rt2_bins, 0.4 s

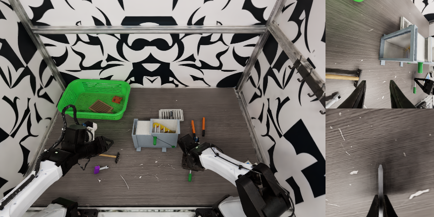R 219 -205 28, 22 -5 -97, -19 -98 1, 5. L 273 176 136, 55 -48 -69, 7 -79 61, 34. Camera -108 -57 884, 62 -1 -79, -1 -100 1

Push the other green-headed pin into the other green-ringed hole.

0 165 108 133 129 127 92 255 128 128 128 128 128 128 158
